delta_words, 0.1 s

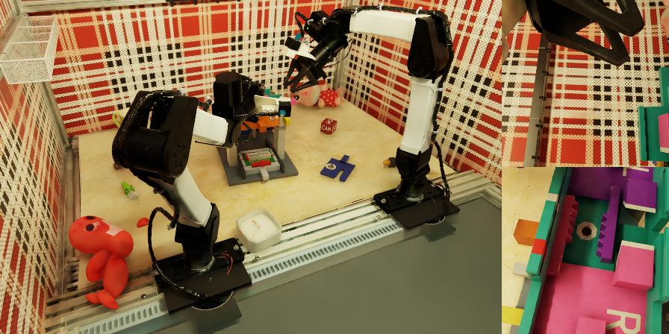R 116 380 951, -71 65 -26, -41 -8 91, 34. L 26 359 870, 44 -3 90, -1 100 4, 17. Camera 640, 0 58 82, 100 0 0

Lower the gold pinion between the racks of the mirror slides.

L right 1 down 7 near 1 tipnear 1 close 17
